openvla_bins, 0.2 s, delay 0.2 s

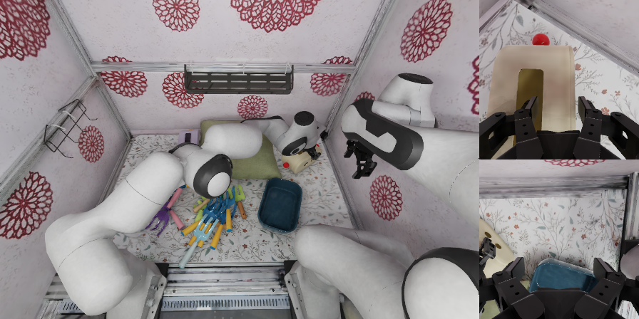R 390 23 717, -2 63 77, -2 77 -63, 85. L 345 -29 1024, 34 37 86, 59 63 -50, 50. Camera 868, 1 -63 -78

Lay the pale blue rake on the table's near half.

128 128 128 128 128 128 255 127 127 126 128 128 128 149
